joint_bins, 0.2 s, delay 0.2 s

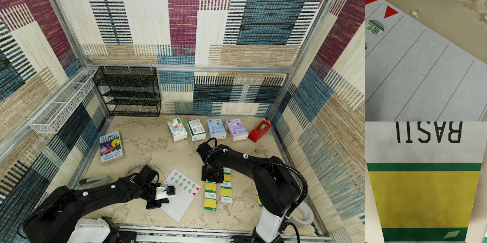R joints 36 103 67 -54 1 41, 258 -125 29, -1 -1 -100, -10 -99 1, 51. L joints -35 75 27 -17 30 47, 154 91 25, -1 -62 -79, -100 -2 3, 0. Camera -102 -1 834, 69 3 -72, 3 -100 -1

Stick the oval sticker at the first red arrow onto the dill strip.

128 128 127 130 128 128 123 128 131 125 134 128 128 0
